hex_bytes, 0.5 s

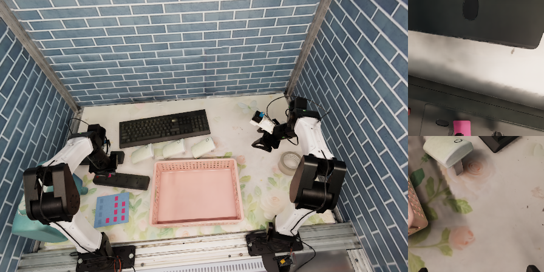R 209 744 500, -61 75 28, 42 0 91, 73. L -403 854 402, 0 100 -2, 98 1 19, 23. Camera 904, -1 82 57, 100 1 0

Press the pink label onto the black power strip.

8008008008008008003487BA8078787E17BF7E9BD5
